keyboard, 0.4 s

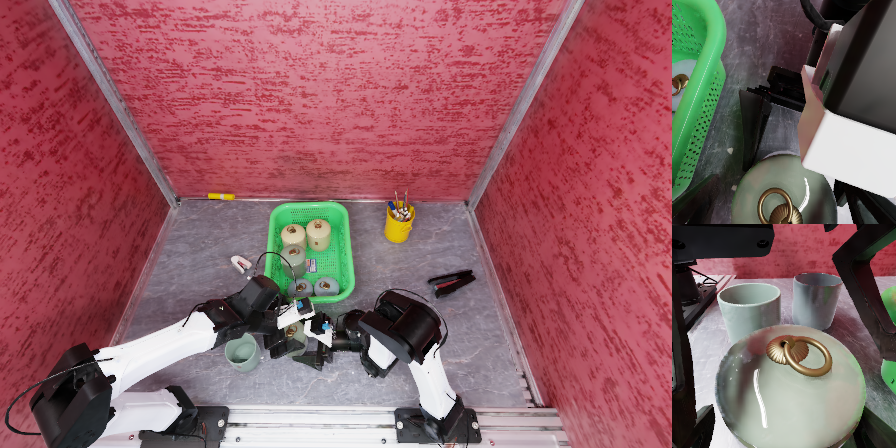R -88 871 288, -98 21 7, 7 -1 100, 88. L -96 816 300, 60 78 15, 26 -1 -97, 88. Camera 923, 1 78 62, 100 -1 0

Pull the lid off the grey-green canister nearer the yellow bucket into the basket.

L> d1 r2 w1
